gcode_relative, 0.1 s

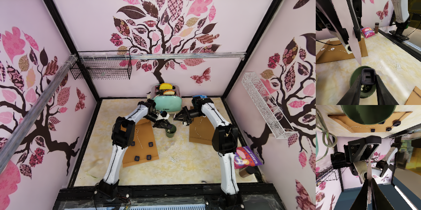R 411 -32 208, -24 95 -20, -97 -25 0, 9. L 401 12 128, -27 -89 -37, -96 30 -1, 30. Camera -85 39 907, 65 5 -76, 8 -100 0

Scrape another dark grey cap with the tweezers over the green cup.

T1 G91 G1 X-0.9 Y1.2 Z-0.5 A0.0 B0.0 C0.0 S0.0
T2 G91 G1 X0.0 Y0.0 Z0.0 A0.0 B0.0 C0.0 S19.2
